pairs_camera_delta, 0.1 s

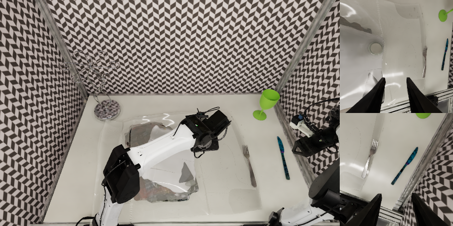R 524 140 790, -10 44 89, 90 -34 27, 62. L 144 129 801, 23 29 93, 97 -14 -20, 42. Camera 878, 0 -63 -78

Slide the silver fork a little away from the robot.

R: position x=+0 y=+0 z=+0 grip=-1 | L: position x=-26 y=-2 z=-2 rotation rx=+0.1 ry=-1.5 rz=+2.1 grip=+1
